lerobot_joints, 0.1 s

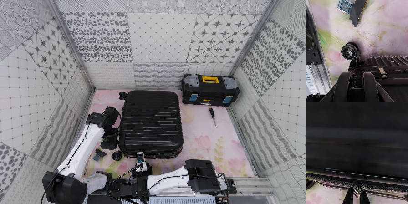R joints 95 123 85 -44 69 83, 122 116 97, 92 11 -38, 12 -99 0, 8. L joints -14 70 67 -86 -2 -101, 180 268 166, -1 1 -100, 100 -3 -1, 45. Camera -106 62 887, 62 -1 -78, -1 -100 1
{"right_j1.pos": 94.7, "right_j2.pos": 123.2, "right_j3.pos": 84.6, "right_j4.pos": -44.3, "right_j5.pos": 68.7, "right_j6.pos": 82.5, "right_grip.pos": 9, "left_j1.pos": -13.6, "left_j2.pos": 70.1, "left_j3.pos": 66.7, "left_j4.pos": -85.8, "left_j5.pos": -1.6, "left_j6.pos": -101.1, "left_grip.pos": 49}

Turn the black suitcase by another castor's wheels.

{"right_j1.pos": 94.7, "right_j2.pos": 123.2, "right_j3.pos": 84.6, "right_j4.pos": -44.3, "right_j5.pos": 68.7, "right_j6.pos": 82.5, "right_grip.pos": 0, "left_j1.pos": -14.0, "left_j2.pos": 69.5, "left_j3.pos": 65.6, "left_j4.pos": -84.9, "left_j5.pos": -2.7, "left_j6.pos": -101.5, "left_grip.pos": 0}
